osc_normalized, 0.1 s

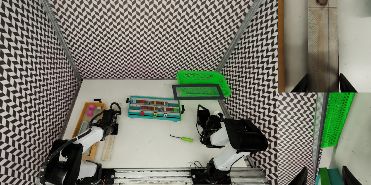R 369 -323 102, 98 -3 -21, -22 -20 -96, 52. L 271 245 36, 47 -4 -88, -10 -100 0, 46. Camera -129 80 883, 63 -1 -77, -1 -100 1

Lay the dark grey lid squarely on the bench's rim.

[0.022, -0.011, -0.008, 0.035, -0.006, -0.005, -0.13, 0.000, 0.000, 0.000, 0.000, 0.000, 0.000, 0.25]
